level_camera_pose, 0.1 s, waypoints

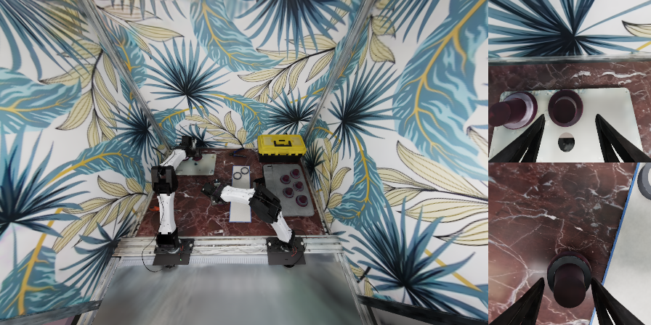R -138 849 368, -10 93 37, 97 0 26, 65. L -361 805 720, 2 78 62, 100 -1 -1, 69. Camera 888, 1 79 62, 100 -2 0
R466712342490593537597500526065 L410701430502578562600499499069

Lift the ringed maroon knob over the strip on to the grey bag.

R466712342491593537597499526064 L408701432501577564600500499071
